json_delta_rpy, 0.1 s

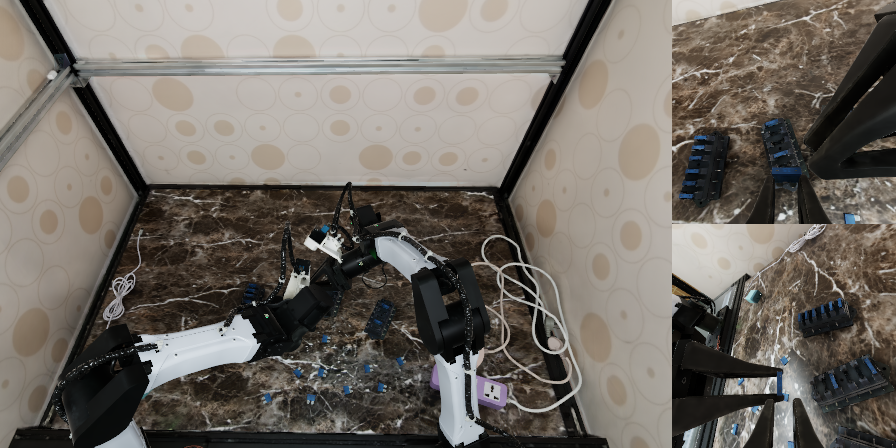R 349 -24 135, -22 87 -44, 82 -8 -57, 14. L 324 8 120, 76 -3 -65, -16 -98 -14, 16. Camera -100 -74 929, 62 -1 -79, -2 -100 -1

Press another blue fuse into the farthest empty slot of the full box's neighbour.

{"right": {"position": {"x": -1.2, "y": 6.1, "z": -0.4}, "grip": 0.16}, "left": {"grip": 0.10}}
